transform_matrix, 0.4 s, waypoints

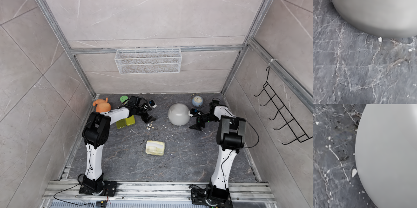R 436 -235 61, 13 75 -65, 99 -13 4, 93. L 476 45 76, 32 -70 -64, -91 -41 0, 94. Camera -99 -57 876, 64 8 -76, 8 -100 -4
right matrix: 0.054 0.991 0.126 0.436 0.653 -0.131 0.746 -0.235 0.755 0.042 -0.654 0.061; gripper: 0.093
left matrix: 0.266 -0.910 0.318 0.476 -0.586 -0.414 -0.697 0.045 0.766 -0.001 -0.643 0.076; gripper: 0.094

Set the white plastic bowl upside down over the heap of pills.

right matrix: 0.095 0.991 0.093 0.473 0.637 -0.132 0.759 -0.249 0.765 -0.013 -0.644 0.050; gripper: 0.094
left matrix: 0.177 -0.967 0.184 0.494 -0.627 -0.255 -0.736 -0.005 0.759 0.015 -0.651 0.052
